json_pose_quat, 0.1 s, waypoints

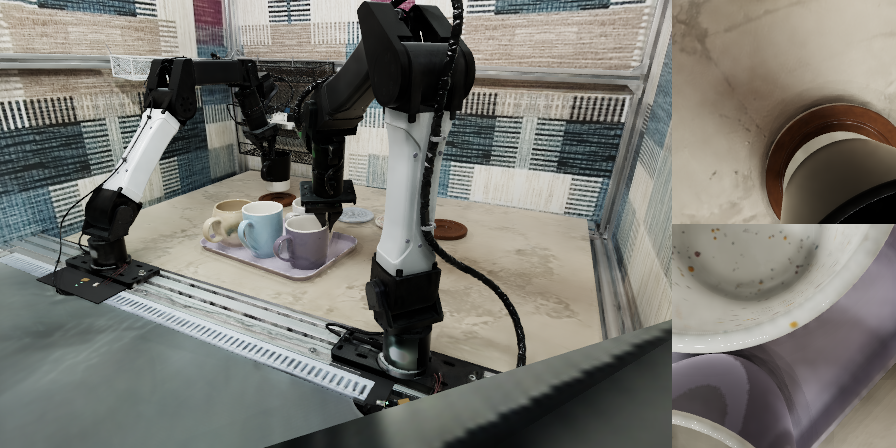R 223 -63 81, 25 16 -95, 56 -83 1, 6. L 518 283 130, 27 -17 -95, -43 -90 4, 6. Camera -446 -425 395, 82 42 -38, 46 -89 0
{"right": {"position": [0.223, -0.063, 0.081], "rotation": [0.041, -0.945, -0.290, -0.145], "gripper": 0.006}, "left": {"position": [0.518, 0.283, 0.130], "rotation": [0.055, 0.963, -0.216, 0.151], "gripper": 0.006}}

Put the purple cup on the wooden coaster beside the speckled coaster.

{"right": {"position": [0.226, -0.059, 0.101], "rotation": [0.039, -0.946, -0.290, -0.143], "gripper": 0.000}, "left": {"position": [0.515, 0.279, 0.102], "rotation": [0.069, 0.962, -0.225, 0.136], "gripper": 0.000}}
